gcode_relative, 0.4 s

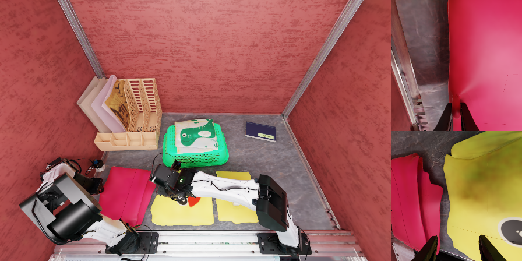R 183 181 94, 21 39 -90, -9 -91 -41, 46. L 196 494 53, 12 -11 -99, -5 -99 10, 9. Camera -54 59 797, 63 -1 -77, 0 -100 1

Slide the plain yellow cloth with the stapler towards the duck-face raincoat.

T1 G91 G1 X-1.5 Y59.4 Z-23.6 A13.3 B-0.5 C1.6 S46.8
T2 G91 G1 X0.0 Y0.0 Z0.0 A0.0 B0.0 C0.0 S0.0
